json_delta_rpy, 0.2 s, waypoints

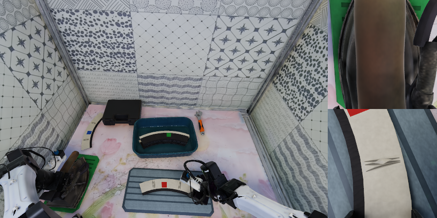R 191 -123 27, 20 48 -85, 92 -38 0, 55. L 168 449 112, 23 -2 -97, -3 -100 1, 78. Camera -55 14 820, 69 1 -72, 4 -100 2

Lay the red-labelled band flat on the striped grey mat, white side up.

{"right": {"position": {"x": -3.0, "y": -0.8, "z": -3.0}, "rotation": {"roll": -0.2, "pitch": 0.8, "yaw": 0.5}, "grip": 0.47}, "left": {"position": {"x": -0.3, "y": -0.3, "z": 0.0}, "grip": 0.84}}
